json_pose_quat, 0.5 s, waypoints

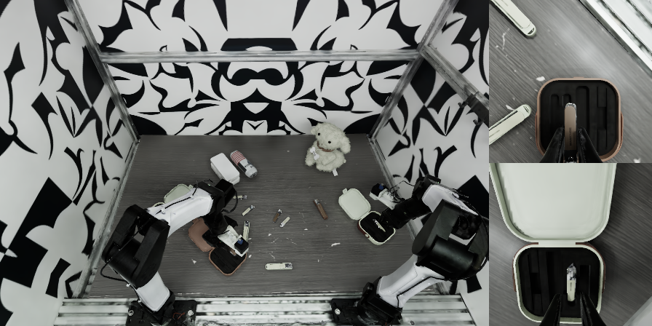R 280 -444 54, 18 17 -97, 56 -83 -4, 18. L 182 110 62, -31 -30 -90, -72 69 2, 11. Camera -122 67 885, 63 -1 -78, -1 -100 1
{"right": {"position": [0.280, -0.444, 0.054], "rotation": [0.056, -0.949, -0.288, -0.113], "gripper": 0.018}, "left": {"position": [0.182, 0.110, 0.062], "rotation": [0.207, 0.386, -0.895, 0.079], "gripper": 0.011}}

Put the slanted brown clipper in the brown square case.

{"right": {"gripper": 0.017}, "left": {"position": [0.184, 0.107, 0.049], "rotation": [0.202, 0.388, -0.895, 0.091], "gripper": 0.000}}
